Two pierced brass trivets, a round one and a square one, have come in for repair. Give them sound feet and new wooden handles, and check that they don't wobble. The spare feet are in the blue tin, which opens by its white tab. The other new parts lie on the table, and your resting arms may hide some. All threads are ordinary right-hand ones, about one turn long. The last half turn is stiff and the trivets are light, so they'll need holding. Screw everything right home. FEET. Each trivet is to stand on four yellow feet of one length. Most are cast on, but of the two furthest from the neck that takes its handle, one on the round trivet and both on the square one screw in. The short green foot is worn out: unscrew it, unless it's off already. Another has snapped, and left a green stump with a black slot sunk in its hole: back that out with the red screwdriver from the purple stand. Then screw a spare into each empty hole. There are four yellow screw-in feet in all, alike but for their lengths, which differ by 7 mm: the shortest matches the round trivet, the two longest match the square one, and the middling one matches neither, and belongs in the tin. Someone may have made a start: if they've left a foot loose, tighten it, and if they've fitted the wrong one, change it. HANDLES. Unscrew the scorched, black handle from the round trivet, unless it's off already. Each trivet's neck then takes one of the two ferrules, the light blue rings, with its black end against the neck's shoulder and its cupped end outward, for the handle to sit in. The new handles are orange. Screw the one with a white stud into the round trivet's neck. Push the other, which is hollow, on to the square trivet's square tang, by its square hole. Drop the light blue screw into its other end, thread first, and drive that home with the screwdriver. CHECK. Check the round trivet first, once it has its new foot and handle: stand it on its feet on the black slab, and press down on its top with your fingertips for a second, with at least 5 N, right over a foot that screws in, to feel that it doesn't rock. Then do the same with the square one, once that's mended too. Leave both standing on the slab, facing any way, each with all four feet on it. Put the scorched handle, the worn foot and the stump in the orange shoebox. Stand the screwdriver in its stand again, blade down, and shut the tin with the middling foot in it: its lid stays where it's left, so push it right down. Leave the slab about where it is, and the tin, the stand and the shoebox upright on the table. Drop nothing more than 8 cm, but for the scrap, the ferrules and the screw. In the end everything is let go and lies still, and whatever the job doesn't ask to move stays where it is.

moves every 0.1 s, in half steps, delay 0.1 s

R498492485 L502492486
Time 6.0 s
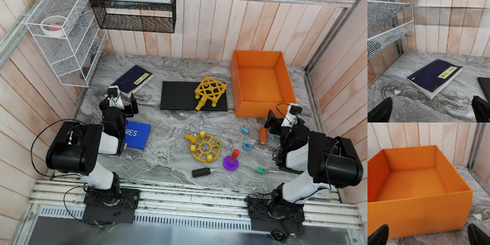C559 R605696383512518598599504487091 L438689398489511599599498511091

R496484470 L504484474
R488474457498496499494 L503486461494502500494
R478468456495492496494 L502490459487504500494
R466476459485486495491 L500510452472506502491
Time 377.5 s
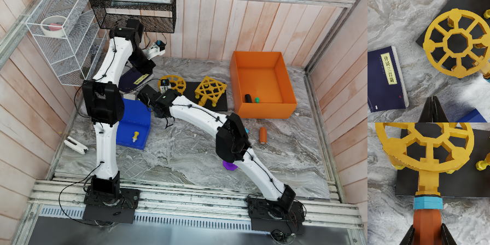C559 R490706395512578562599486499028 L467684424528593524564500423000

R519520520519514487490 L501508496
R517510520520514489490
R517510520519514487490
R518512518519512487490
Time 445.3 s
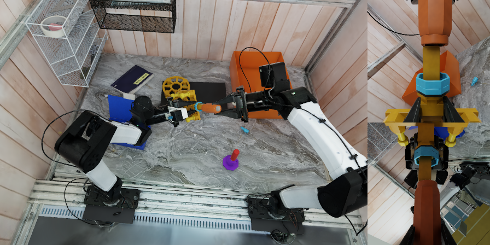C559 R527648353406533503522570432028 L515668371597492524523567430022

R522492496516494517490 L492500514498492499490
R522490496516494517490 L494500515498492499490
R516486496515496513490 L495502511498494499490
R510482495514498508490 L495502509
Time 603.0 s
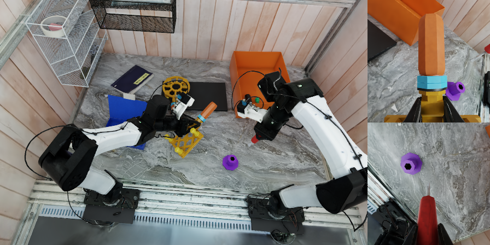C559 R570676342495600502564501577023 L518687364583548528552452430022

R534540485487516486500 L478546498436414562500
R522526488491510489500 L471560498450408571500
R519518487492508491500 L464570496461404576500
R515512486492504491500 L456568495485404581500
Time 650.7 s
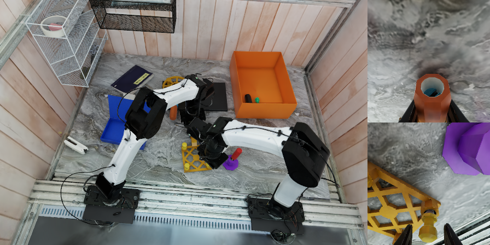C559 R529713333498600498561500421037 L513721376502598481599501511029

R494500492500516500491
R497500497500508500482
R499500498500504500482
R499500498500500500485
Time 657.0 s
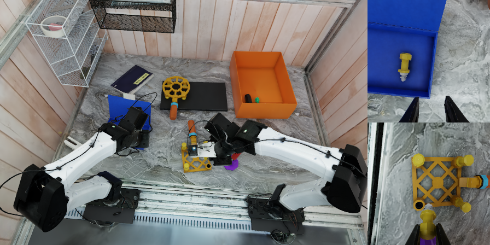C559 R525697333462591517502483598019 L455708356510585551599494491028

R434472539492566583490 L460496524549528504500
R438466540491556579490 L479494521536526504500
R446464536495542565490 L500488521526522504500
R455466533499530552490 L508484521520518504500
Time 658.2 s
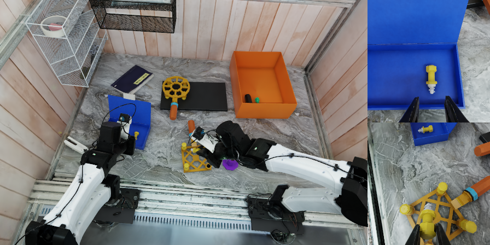C559 R516694338434568531543500590019 L449707359516571569597500478028

R494492507505502506490
R496494505
R499496504
hold
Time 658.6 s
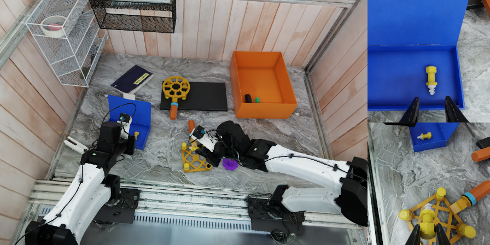C559 R515693339432566532543500590019 L449707359516571569597500478028

hold
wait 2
L501508504489500503500
L501516511478500504500
L505524520460500507500
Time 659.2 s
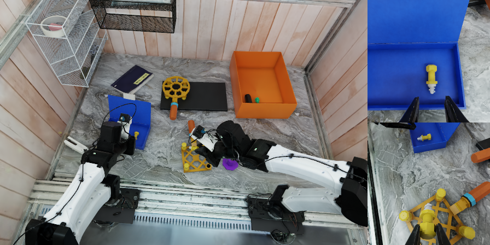C559 R515693339432566533543500590019 L449711358515576563598500478028

L507518533455500510500
L509518534455500510500
L508528523458500508500
L503532509473500507500
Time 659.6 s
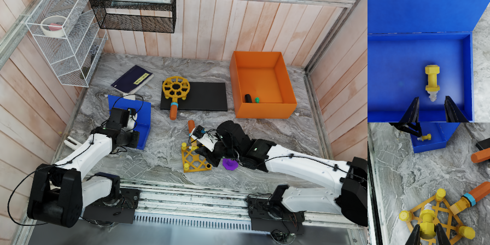C559 R515693339432566533543500590019 L450717363510591540597499478028

L501534502487500502500
L500526500
L501520504
L499514502
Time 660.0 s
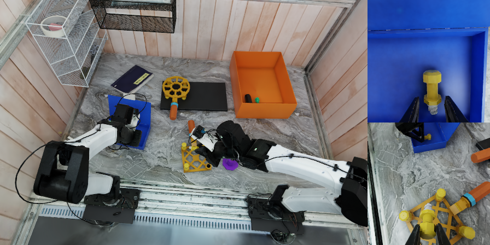C559 R515693339432566533543500590019 L450721363509593535597499477028

L500508500
L499504498
L499504496
L497504495498498501495
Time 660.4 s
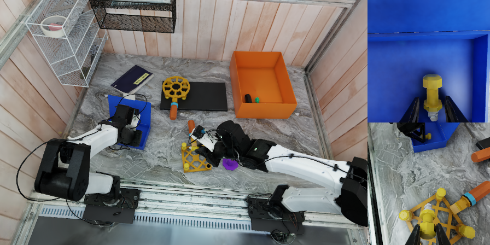C559 R515693339432566532543500590019 L451722364509593536597499477028

L498504493498500501495
L497504495498500501490
L500504494498500501490
L499502496498500501490
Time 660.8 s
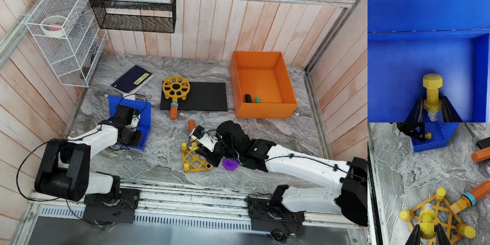C559 R516693339432566532543500590019 L451722364509593536597499477019

L499502496498500501491
L499502496498500499495
L499502496498500499495
L499502496498500499495
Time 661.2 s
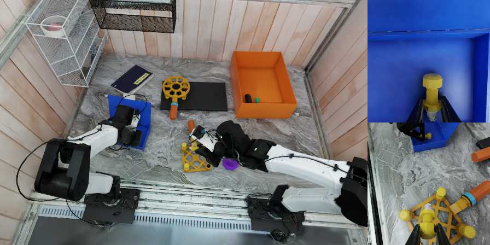C559 R516693339432566532543500590019 L451722364509593536597500477018

L499502496498500499505
L499502496
L499502496
L499502496
L501502496
L501502496
L501502496
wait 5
L499488496
L497474495
L495444494
L496416499
L484406506511496499500
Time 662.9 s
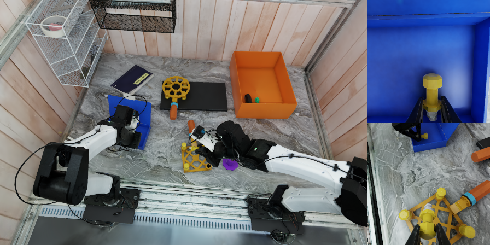C559 R516693339432566532543500590019 L450719360508595531597500478018

L469412506515492498500
R486502506 L438434490517486499500
R472504510 L421444485519484499500
R434510526501498502490 L407450483523482499500
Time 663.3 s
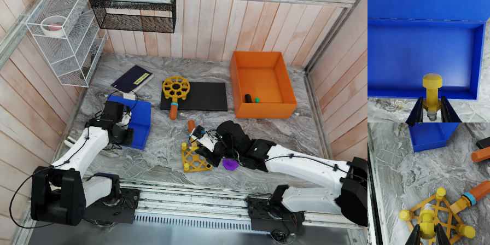C559 R516694339433567532544500590019 L441708358505592538599500488018

R398506543504496507490 L401458475523486499500
R365496556507494512490 L413468477521490498500
R352484563509496517490 L430470484521498500500
R348482564511496520490 L459474498520508502500
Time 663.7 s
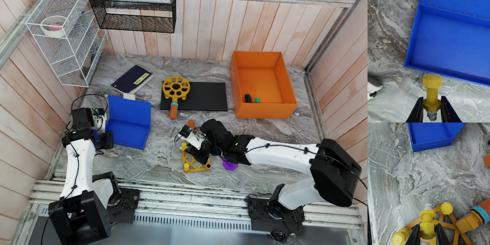C559 R501700345434570529541501591019 L424704352499589545600499505018

R348486562511496520490 L473476507518510501500
R351494558509496519490 L490478514516512503500
R354498557508496517490 L495478517515510505500
R355502553506496516490 L498478520513510504500
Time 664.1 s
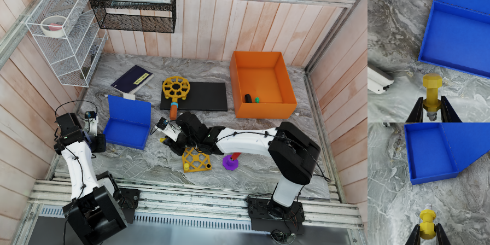C559 R479702354430565530539500592019 L421704350501588547600497503018

R358504552506496514490 L496478520513506504500
R370512545505496512490 L496480520513506504500
R384522539503496511490 L494480519513504504500
R418532524502498507490 L492480519513502506500
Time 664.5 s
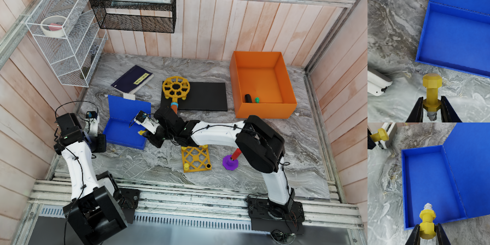C559 R459704363426560530537499593019 L421704351502588548600497501018

R442538512 L493482517511502505500
R462534503 L494486515507500504500
R463526504 L495490509
R470514504500500506490 L496492507
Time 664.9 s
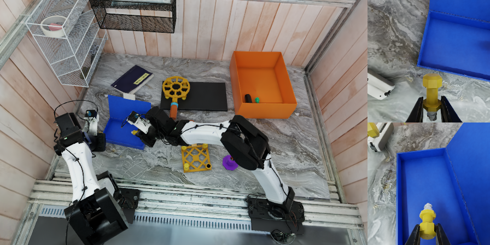C559 R455710364426561529537500593019 L421702352501586551600499500018

R472504504502500507490 L496494505
R475500501502500507490 L499494504
R475498501502500507490 L499496502
R477500501502500507490
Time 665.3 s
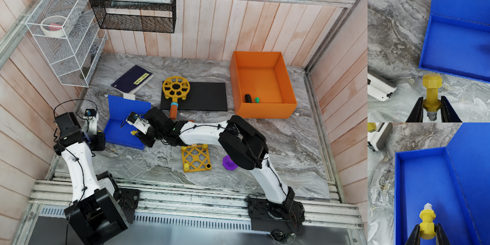C559 R454710365426561530537500593019 L420701353500585552600499500018

R477502500
R482502499
R490502499
R496500501
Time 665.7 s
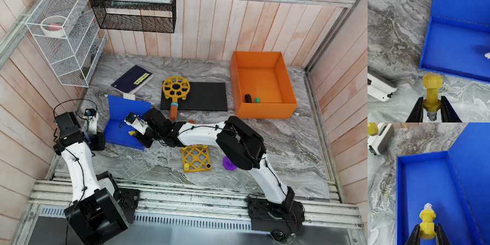C559 R452711364425559530537500593019 L420701353500585552600499500018

R499498504
hold
hold
hold
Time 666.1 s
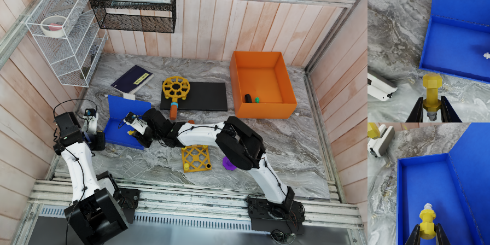C559 R451710365424558530537500593019 L420701353500585552600499501018

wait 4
R497510503
R493518504
R493518504
R493516502
R493510504
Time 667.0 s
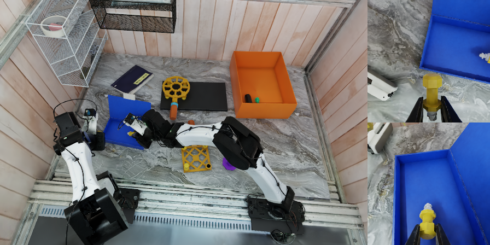C559 R450714365425559530537500593019 L420701353500585552600500501018

R488506505
R491504503
R493506502
R496506499
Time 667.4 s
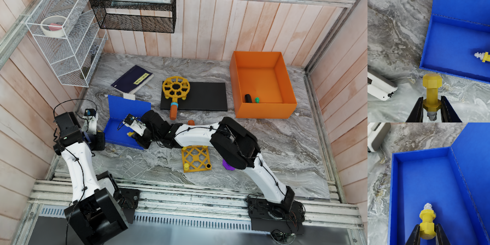C559 R449716366425559530537500593019 L420701353500585552600500501018

R496506499
R498506499
R498506499
R499504498
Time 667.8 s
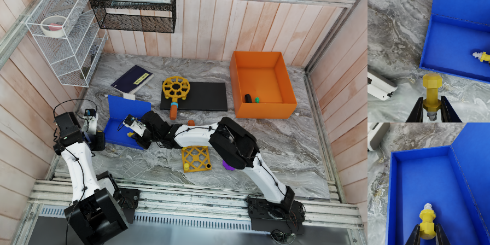C559 R449717366425558530537500593019 L420701353500586552600499501018

R499504498500500500514
R501502498500500500514
R501502498500498500511
R501502498
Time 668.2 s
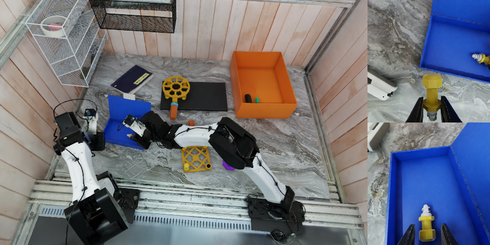C559 R449717366424558530537500593032 L420701353500586552600499501018

R501504496
R501504498
R501504498
R501504498
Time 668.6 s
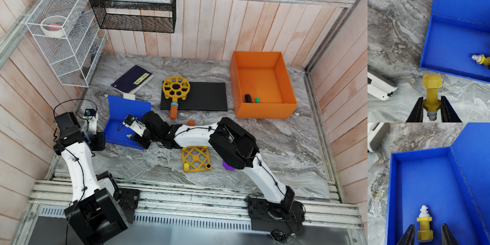C559 R449717366424558530537500593032 L420701353500586552600499501018

R502504499
hold
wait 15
R506482495
R512464493
